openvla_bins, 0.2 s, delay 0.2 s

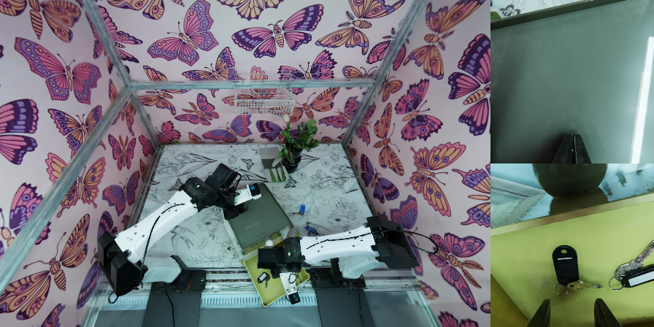R 133 402 776, -2 57 82, -97 20 -16, 39. L -3 167 744, 58 41 71, 23 75 -62, 0. Camera 902, -1 -64 -77

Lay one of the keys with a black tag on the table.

128 128 128 128 128 129 107 127 128 129 128 128 128 0
